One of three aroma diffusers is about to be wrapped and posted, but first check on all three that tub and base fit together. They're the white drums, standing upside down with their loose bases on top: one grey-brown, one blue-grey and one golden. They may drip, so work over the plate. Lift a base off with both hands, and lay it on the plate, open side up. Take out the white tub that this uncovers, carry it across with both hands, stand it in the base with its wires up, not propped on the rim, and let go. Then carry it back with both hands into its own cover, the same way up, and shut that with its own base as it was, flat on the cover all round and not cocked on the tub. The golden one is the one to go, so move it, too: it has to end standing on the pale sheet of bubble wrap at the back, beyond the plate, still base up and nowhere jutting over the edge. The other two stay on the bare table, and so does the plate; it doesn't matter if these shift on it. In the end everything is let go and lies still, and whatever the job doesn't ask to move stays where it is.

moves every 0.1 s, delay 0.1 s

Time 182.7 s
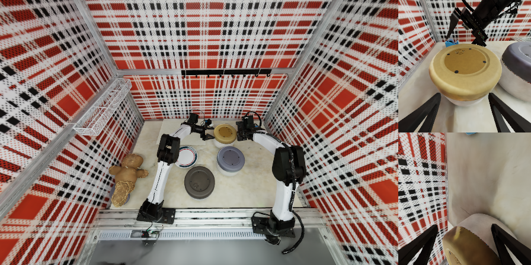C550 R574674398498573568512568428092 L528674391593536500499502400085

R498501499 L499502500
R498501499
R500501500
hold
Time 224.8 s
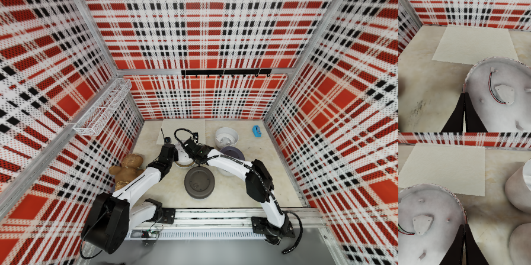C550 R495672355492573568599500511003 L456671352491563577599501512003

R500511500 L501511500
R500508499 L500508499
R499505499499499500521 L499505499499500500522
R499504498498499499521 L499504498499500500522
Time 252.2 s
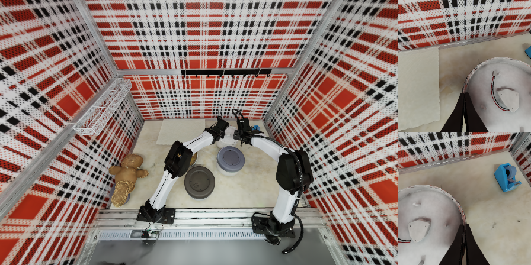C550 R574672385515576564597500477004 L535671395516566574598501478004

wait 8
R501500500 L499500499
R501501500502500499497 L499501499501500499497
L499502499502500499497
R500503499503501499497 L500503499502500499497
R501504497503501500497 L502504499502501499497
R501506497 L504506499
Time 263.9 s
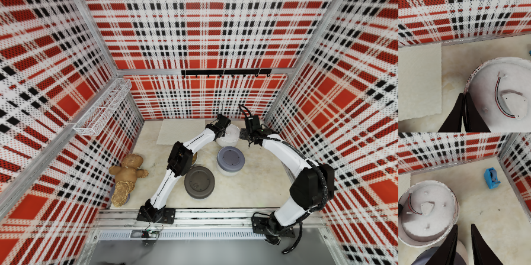C550 R577655373514576563597501478023 L534668395511571569599501484007

L499502499
hold
hold
hold
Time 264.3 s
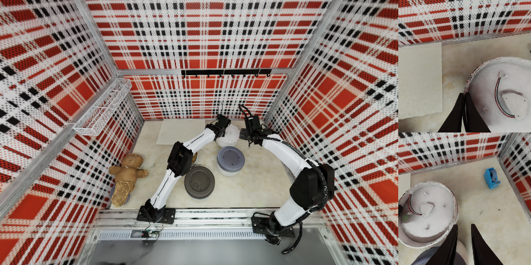C550 R577655373514576563597501478023 L534669394511572569599501484007

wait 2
L497498501
R500500501 L494495502500501500494
L485489504
L478484506500502500494
L465484510
L453490513499503501494
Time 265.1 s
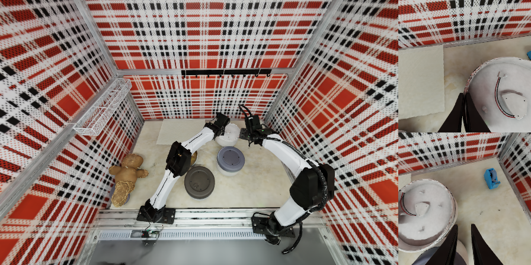C550 R577655373514576563597501478023 L532664395512570570599500483007

L447502516499503502494
L448510518499504502494
L452514519499505501494
L456513519499506500494
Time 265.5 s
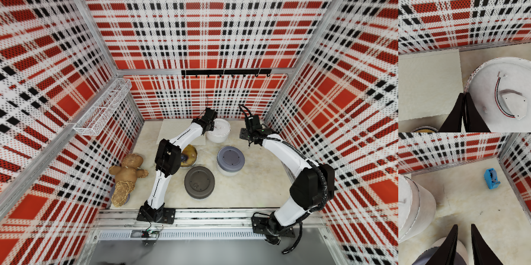C550 R577655373514576563597501478023 L512659400509571570599501486007

L458511520499507500494
L458507521500507499494
R500502500 L458506522500507499494
L458507521500507499494
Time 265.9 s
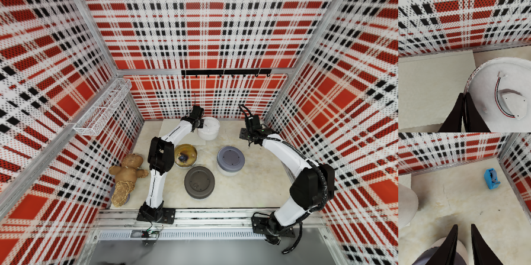C550 R577655373514576563597501478023 L495661407508571570599502487007

L459508522499507499494
L460509523499507499494
L463508525500507499494
L465511527499506499494
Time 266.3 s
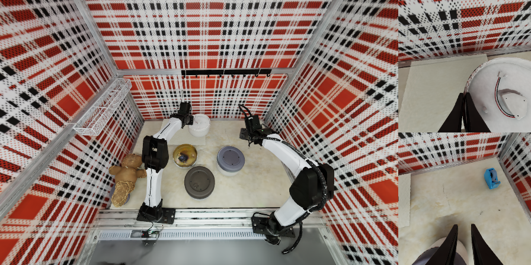C550 R577655373514576563597501478023 L478658414507570571599502487007

L472523525497506500494
L478537521494506500494
L487550513492506500494
L494555508491506500494
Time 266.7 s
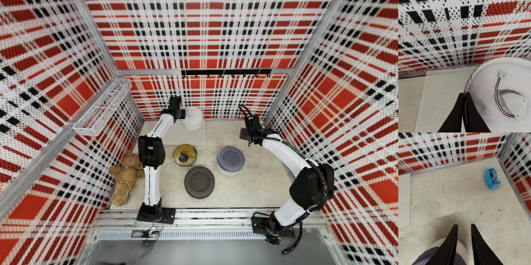C550 R577655373514576563597501478023 L465652422506566575599503489007

L501551504492506499494
L505547502493506499494
L506543502493506499494
L506542502493505499494
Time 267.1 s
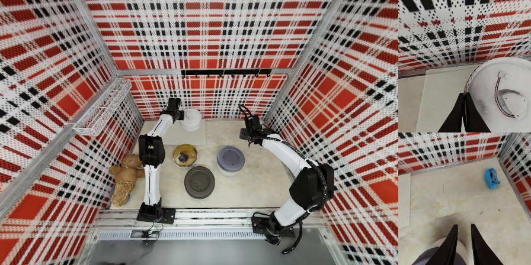C550 R577655373514576563597501478023 L463656423507567574599503488007

L505542502493505499494
L505541502494505499494
L505540502494505499494
L505540502494505498494
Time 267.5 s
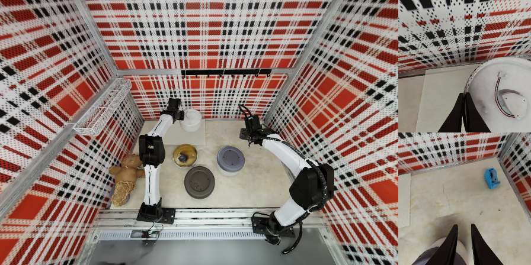C550 R577655373514576563597501478023 L464657423507568573599503487007

L504538501494504499494
L502530499494503499494
L500515498497502500494
hold
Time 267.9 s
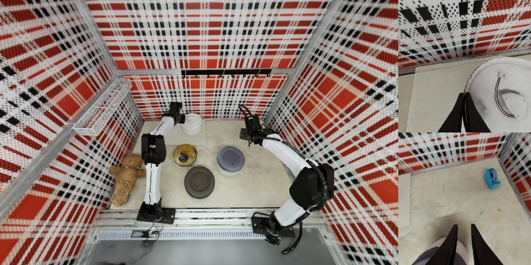C550 R577655373514576563597501478023 L465668424510572569599502483007

L500492500
L500490500
L500490500
L500491500
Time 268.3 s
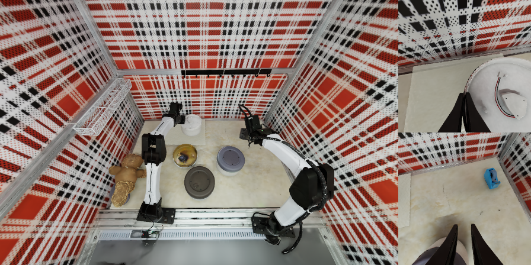C550 R577655373514576563597501478023 L465669423511572568598501483007

L500492499
L500492499
L500492499
L500492499
L500492500
L500492500
L500493500
L500495500
